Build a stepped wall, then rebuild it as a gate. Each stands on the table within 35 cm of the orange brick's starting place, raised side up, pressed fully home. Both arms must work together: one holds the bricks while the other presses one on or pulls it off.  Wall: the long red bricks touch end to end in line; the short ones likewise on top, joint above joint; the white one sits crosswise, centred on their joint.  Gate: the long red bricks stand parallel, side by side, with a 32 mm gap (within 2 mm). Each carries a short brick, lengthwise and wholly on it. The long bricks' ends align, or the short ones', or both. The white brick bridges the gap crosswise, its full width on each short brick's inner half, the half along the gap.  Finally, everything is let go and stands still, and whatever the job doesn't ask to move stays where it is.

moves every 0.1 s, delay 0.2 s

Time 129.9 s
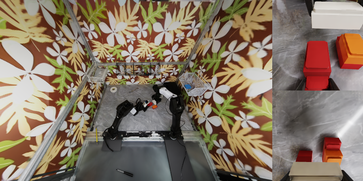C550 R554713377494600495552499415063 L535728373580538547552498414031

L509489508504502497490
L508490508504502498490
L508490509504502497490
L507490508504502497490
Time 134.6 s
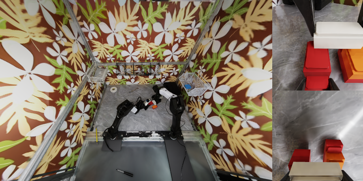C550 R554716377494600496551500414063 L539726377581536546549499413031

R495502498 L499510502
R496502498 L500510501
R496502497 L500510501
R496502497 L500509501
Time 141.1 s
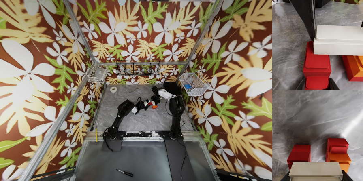C550 R551718377493600498550502413063 L538728377582535546549499413031

R502510491496499498490
R502510491496499498490
R502510491496499498490
R502510491496499498490
R502510491496499498490
R502509491496499498490
R502509491496499498490
R502509491496499498490
R502509491496499498490
R502509491496499498490
R502509491496499498490
R502509491496499498490
R502495496497499499490
R503480501498498499490
R507479503
R510480509
R509487507
R508492505
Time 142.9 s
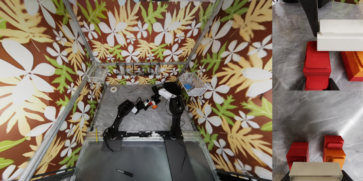C550 R552715376494600496551500414063 L538728377582535546549499413031

R504493505
R502493506
R500496506
R498499505
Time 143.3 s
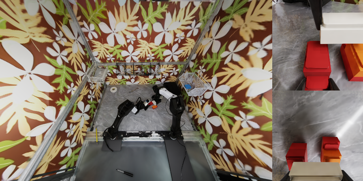C550 R554714376494600495551498414063 L538728377582535546549499413031

R497502504
R497503504
R497505502
R496507500
R496506500
R496504502
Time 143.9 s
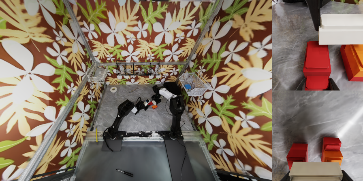C550 R553715376494600495552499414063 L538728377582535546549499413031

R496503503
R497502502
R497502502
R497501502
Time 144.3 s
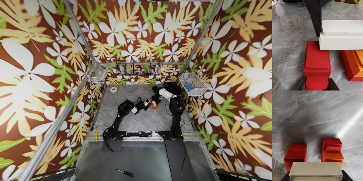C550 R553716376494600495552499415063 L538728377582535546549499413031

R497500502
R497500502
R497500502
R498500502
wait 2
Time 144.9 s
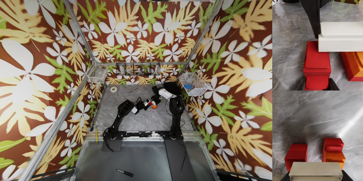C550 R552717376494600496552500415063 L538728377582535546549499413031

hold
hold
hold
R500502498
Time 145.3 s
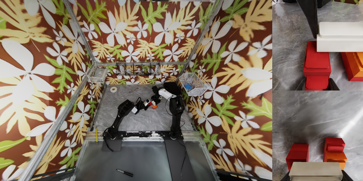C550 R552717376494600497551500414063 L538728377582535546549499413031

R499504497
R499504496
R498502498
R498501498
R498502498
R498504497
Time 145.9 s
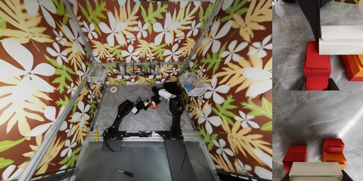C550 R552718376494600496551499414063 L538728377582535546549500413031

R499505497499500500490
R498505497499499500490
R498505497499497500490
R497505497499501500490
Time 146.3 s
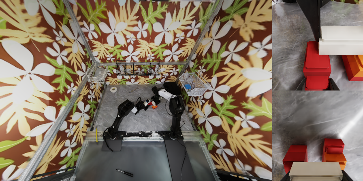C550 R552718376494600497551500414063 L538728377582535546549500413031

R497505497499505500490
R496505497499500500490
R496505498499494500490
R496505498499498501490
R496506498498503501490
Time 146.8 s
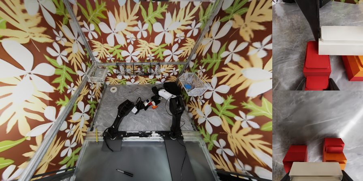C550 R552718375495600497549500413062 L538728377582535546549500413031

R496506498498499500490
R496507498498494500490
R497508498498497500490
R497508498498501500490
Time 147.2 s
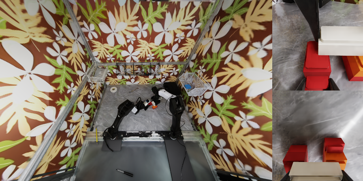C550 R552718375495600497549500413062 L538728377582535546549500413031

R498510497497499500490
R499511497497496500490
R499512496497498500490
R500513495497500500490
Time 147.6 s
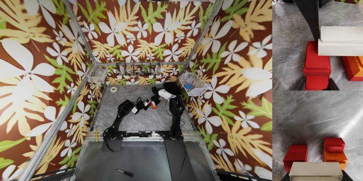C550 R552718375495600497549500413062 L538728377582535546549500413031

R500515494495499501490
R501516493494498502490
R501518492493498503490
R501519491492499504490
R501519490493499503490
R501518490493498503490
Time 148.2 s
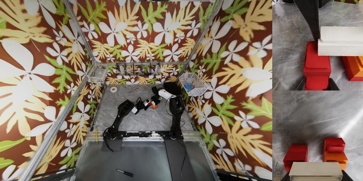C550 R552718376494600497550500413062 L538728377582535546549500413031

R502518491496498496490
R502518491499498491490
R502518491499498491490
R503518491498498493490
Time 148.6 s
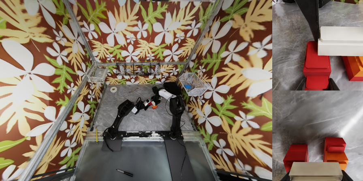C550 R552718376493600497550501413062 L538728377582535546549500413031

R503519491494499500490
R502519491491499505490
R502518491492499503490
R500516491494499501490
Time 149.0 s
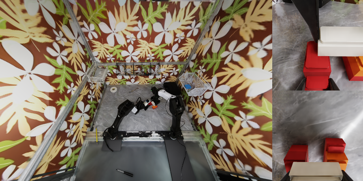C550 R552718376497600499550501414062 L538728377582535546549500413031

R500512493495499500490
R500508495496499500490
R500508495496499500490
R500509495496499500490
R500509495496499500490
R500509495496499500490
R500509495496499500490
R500509495496499500490
R500509495496499500490
R500509495496499500490
R500509495496499500490
R500509495496499500490
R500509495496499500490
R500509495496499500490
R500509495496499500490
R501494498497499500490
R502479501
R502480501
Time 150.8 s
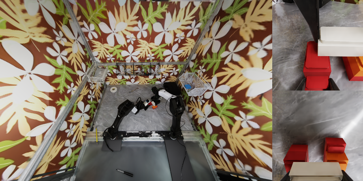C550 R552718376494600498550501413062 L538728377582535546549500413031

R506480505
R511483508
R509486507 L499494499
R507488507 L497488498
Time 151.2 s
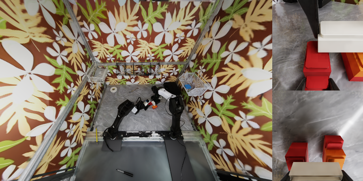C550 R552716376496600495551498414062 L538728377582535546549499413031

R503489504502499502490 L497488491
R501489504503499502490 L498488487
R500489504503499502490 L500489486
R500489504503499502490 L502488487503500499490
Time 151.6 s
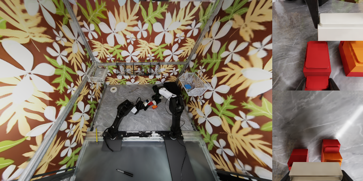C550 R554715377496600494550497414062 L537728375581537545549498413031

R500489504503499502490 L505488490503501498490
R499489504503500502490 L506489494503501498490
R500490503503500502490 L506489497504501498490
R500492502 L506489498504501498490
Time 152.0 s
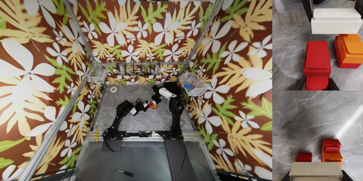C550 R554715377495600494551497414062 L535728372580538546550498414031

R500493501 L507488498504501498490
R500495501 L507489501503502498490
R500497500 L507489504503502498490
L507490507503502498490
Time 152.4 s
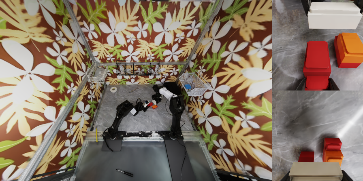C550 R554713378494600496551500414062 L535728372580538546551498414031

L508490509503502498490
L508490510503502497490
L507491511503501497490
L506491511504501497490
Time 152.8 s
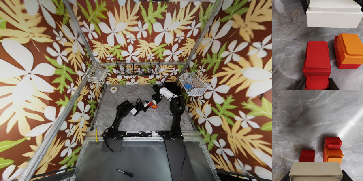C550 R554713378494600496551500414062 L536728372580539546550498414031

L506491510504501497490
L506491509504501497490
L505491509504501497490
L505491509504501497490
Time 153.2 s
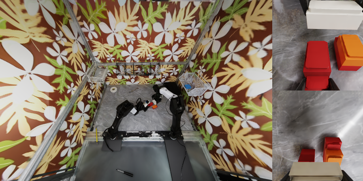C550 R554713378494600496551500414062 L536727372580539545550498414031

L505491509504501497490
L506491507504501497490
L504492506504501497490
L502491505504501497490
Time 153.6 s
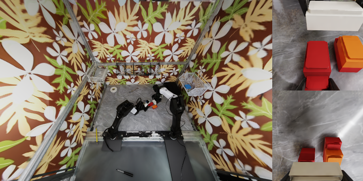C550 R554713378494600496551500414062 L537727373580539545550498413031

L502491504503500497490
L502491504503500497490
L502492503503500497490
L502492503503500497490
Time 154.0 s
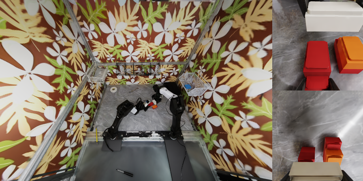C550 R554713378494600496551500414062 L537727373581538544549498413031

L501493503
L501495502
L501497501
hold
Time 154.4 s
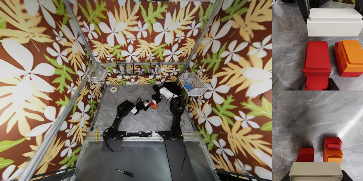C550 R554713378494600496551500414062 L538726374582535545549499413031

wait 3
L500502502
L501504505
R499504499 L501506506
R498507498 L500508506
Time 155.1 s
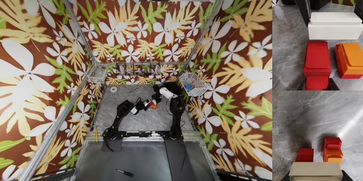C550 R554713378494600496551500414062 L538725375582534546549499413031

R497509498 L499508504
R497507500 L499506502
R496506501 L500506502
R495507501501501500490 L500507502
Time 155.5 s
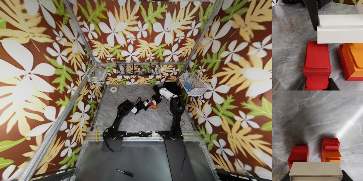C550 R554715376494600495551499414062 L538727376582535545549499413031

R495507501 L500506502
R495506501 L499504501
R495505501 L498504501
R495504501 L498504500
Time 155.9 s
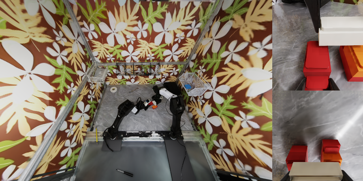C550 R554716376494600495551499414062 L539728377582534545548499413031

R495503501 L498504500
R495502501 L498504500
R495502500 L498504500
R497502500 L498504500
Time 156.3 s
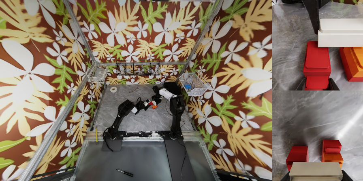C550 R554716376494600496551499414062 L539728377582534545548500412031

R499502500 L498504500
R501502500 L499504500
R501502500 L499503500
R501502500 L499503500
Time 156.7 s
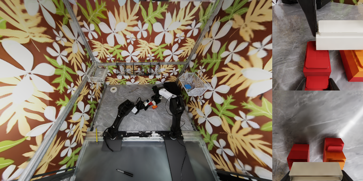C550 R553716376494600496551500414062 L539728377582534545548500412031

R501502500 L499503500
R501502500 L499503500
R501502500 L499503500
R501502500 L499503500
R501502500 L499503500
R501502500 L499503499
R500504498 L499503499
R499505497 L499503499
R498506496 L499503499
R497505496 L499503499
R496504497 L499503500
R497502498 L499503499
R498504496 L499503499
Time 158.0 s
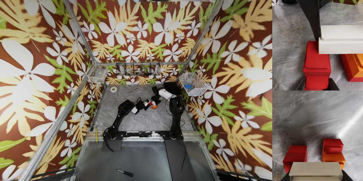C550 R553718376494600496550499414062 L539728377582534545548500412031

R498506496 L499503499
R497506496499498500490 L499503499
R497506496499497499490 L499503499
R496506496499501499490 L499503499
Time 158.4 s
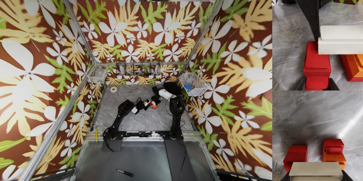C550 R553718376494600496550500413062 L539728377582534545548500412031

R496506496499505499490 L499503499
R496506496499500500490 L499503499
R495506497499494500490 L499502499
R495506497499497500490 L499502499
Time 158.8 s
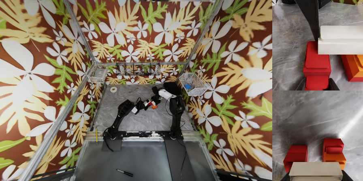C550 R553718376494600497549500413062 L539728377582534545548500412031

R495506497498503500490 L499502499
R495506497498499500490 L499502499
R495507497498494501490 L499502499
R496508497498497500490 L499502499
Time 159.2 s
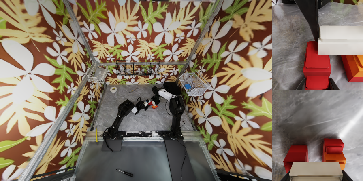C550 R552718376495600497548500412062 L539728377582534545548500412031

R496509497498501500490 L499502499
R496510496497499500490 L499502499
R497512496497496500490 L499502499
R498513495497497500490 L499502499
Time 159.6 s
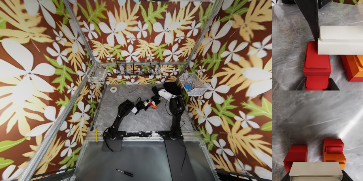C550 R552718376495600497549500413062 L539728377582534545548500412031

R498514494497500500490 L499502499
R499515493495499501490 L499502499
R499517492494498502490 L499502499
R499518491493498503490 L499502499
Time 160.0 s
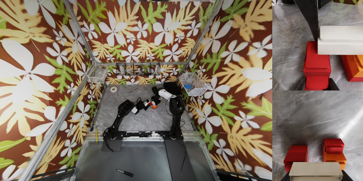C550 R552718376495600497549500413062 L539728377582534545548500412031

R500519490492498504490 L499502499
R500519490493498504490
R499519490493498502490
R500519490496498496490
R500519490499498490490
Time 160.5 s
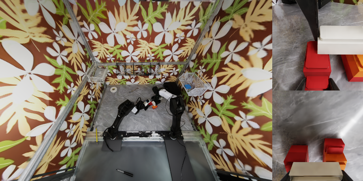C550 R553718376492600496549501413062 L539728377582534545548500412031

R500519490499498490490
R501519490498499492490
R501519490494500500490
R500519490490500506490
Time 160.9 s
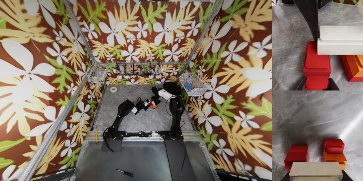C550 R552718376497600499550501413062 L539728377582534545548500412031

R500518490492500504490
R499517490493499501490
R499513492495498499490
R498509494496498499490
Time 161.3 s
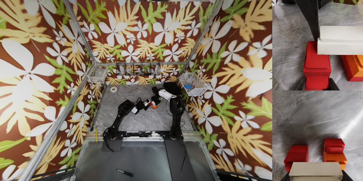C550 R552718376494600498549501413062 L539728377582534545548500412031

R498509494496498499490
R498509494496498499490
R499509494496498499490
R499509494496498499490
R499509494496498499490
R499509494497499499490
R499509494497499499490
R499509494497499500490
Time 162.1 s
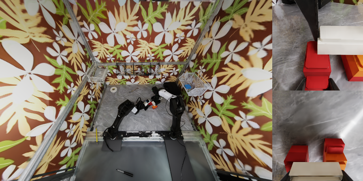C550 R552718376494600498549501413062 L539728377582534545548500412031

R499509494497499500490
R499509494497499500490
R499509494497499500490
R499509494497499500490
R499509494497499500490
R500495498
R502480501499498501490
R502480501
R505480505
R508484509
R507486509 L498495499
R506490507 L497489498
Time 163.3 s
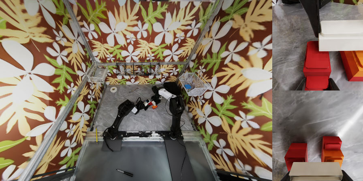C550 R552716376495600495551498414062 L539728377582534545548500412031

R503491504 L496488491
R502491504 L498487487
R501491504 L501487486
R501491505 L503486488
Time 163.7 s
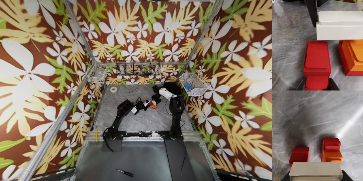C550 R554715376495600495551498414062 L536728375582536545549499413031

R501492505 L506486492503500498490
R501493504 L508486494503500498490
R500495501 L509486497503501497490
R499497500 L509486497503501497490
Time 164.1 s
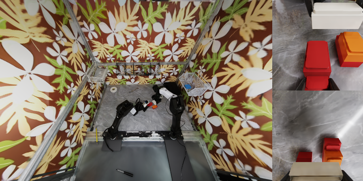C550 R554714377494600496551499414062 L534728373580538546550499414031

R499497500 L509486497502501497490
R499497500 L509486500502501497490
R500497500 L509487503502502497490
R500497500 L509488506503502497490
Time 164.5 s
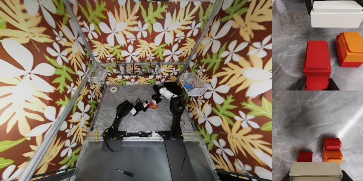C550 R554713377494600496551499414062 L535728372580538547551499414031

R500497500 L510488508503502497490
R500497500 L510489510503502497490
R500497500 L509489510503502496490
R500498500 L508490509503502496490
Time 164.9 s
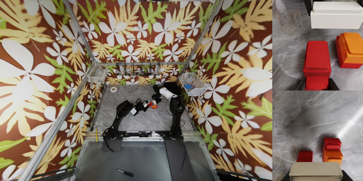C550 R554713377494600496551499414062 L535728373580539547551499414031

L507490508504502496490
L508490507504502496490
L508490507504502496490
L507490507504502496490
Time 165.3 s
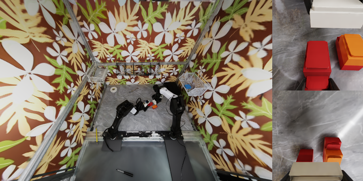C550 R554712378493600497551500414062 L536728373580539546551498414031

L507491506504502496490
L505491505504501496490
L503491504504501497490
L502491504503500497490
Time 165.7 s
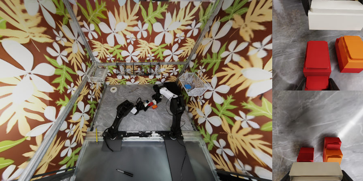C550 R554712378493600497551500414062 L537728374581539545549498413031

L502491504503500498490
L502491504503500498490
L502491503503500498490
L502491503503500498490
